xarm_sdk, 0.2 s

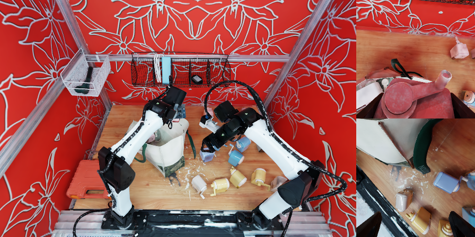R 264 -77 237, 8 42 -90, 67 -69 -26, 91. L 429 96 284, 70 -2 -71, 4 -100 7, 83. Camera -135 67 880, 65 0 -76, 0 -100 0
right.set_servo_cartesian([263.8, -76.7, 237.4, -164.0, -19.8, 38.5])
right.set_gripper_position(840)
left.set_servo_cartesian([428.6, 95.6, 283.9, 174.5, -44.2, 6.3])
left.set_gripper_position(769)

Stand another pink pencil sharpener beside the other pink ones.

right.set_servo_cartesian([288.5, -71.7, 260.6, -160.6, -26.2, 39.0])
right.set_gripper_position(846)
left.set_servo_cartesian([446.0, 80.8, 324.3, 174.6, -54.7, -6.0])
left.set_gripper_position(392)
